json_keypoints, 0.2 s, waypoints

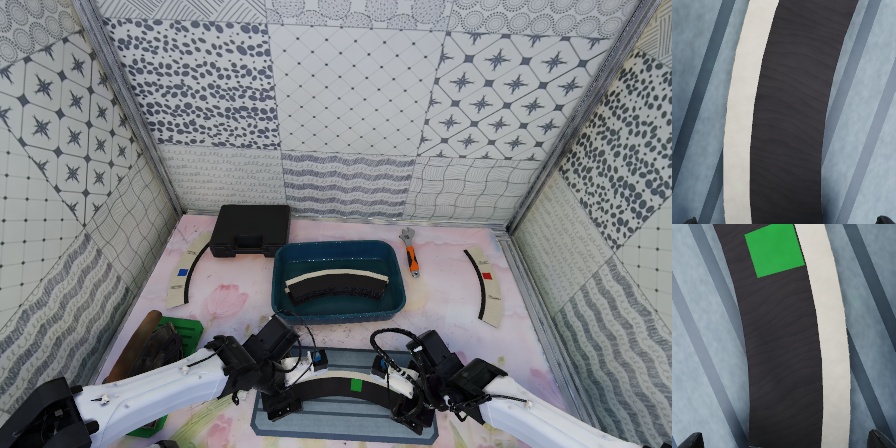R 170 -136 41, 12 36 -92, 92 -39 -4, 79. L 179 100 47, 10 -38 -92, -94 -33 3, 78. Camera -55 14 820, 69 1 -72, 4 -100 2
{"right": {"points": [155.4, -179.9, 151.6, 124.3, -117.1, 42.4, 215.1, -155.7, 38.9]}, "left": {"points": [166.8, 145.4, 157.6, 132.8, 84.0, 48.7, 224.9, 116.3, 45.6]}}

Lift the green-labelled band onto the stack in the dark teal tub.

{"right": {"points": [160.7, -174.7, 142.3, 134.8, -110.8, 32.4, 224.6, -152.0, 31.7]}, "left": {"points": [168.7, 144.5, 145.1, 138.5, 82.6, 35.2, 230.1, 118.5, 33.9]}}
